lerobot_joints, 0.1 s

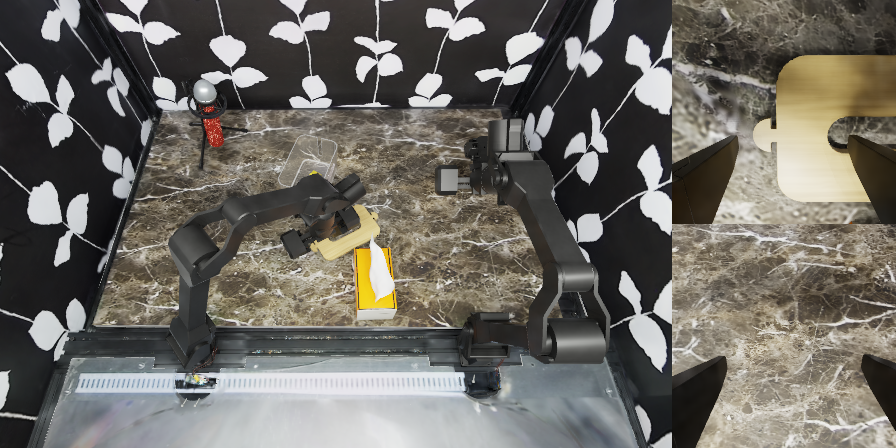R joints 0 74 62 -43 0 0, 338 -303 179, 57 1 -82, 1 -100 0, 86. L joints -49 114 82 -56 -8 -79, 262 39 31, 11 7 -99, 51 -86 0, 70. Camera -152 -13 859, 49 1 -87, 0 -100 -1
{"right_j1.pos": 0.2, "right_j2.pos": 74.1, "right_j3.pos": 62.5, "right_j4.pos": -43.2, "right_j5.pos": -0.2, "right_j6.pos": -0.1, "right_grip.pos": 100, "left_j1.pos": -48.6, "left_j2.pos": 114.4, "left_j3.pos": 81.8, "left_j4.pos": -56.3, "left_j5.pos": -7.5, "left_j6.pos": -79.2, "left_grip.pos": 82}

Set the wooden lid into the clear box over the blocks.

{"right_j1.pos": 0.2, "right_j2.pos": 74.1, "right_j3.pos": 62.5, "right_j4.pos": -43.2, "right_j5.pos": -0.2, "right_j6.pos": -0.1, "right_grip.pos": 100, "left_j1.pos": -48.5, "left_j2.pos": 114.7, "left_j3.pos": 81.1, "left_j4.pos": -55.3, "left_j5.pos": -7.4, "left_j6.pos": -78.7, "left_grip.pos": 81}
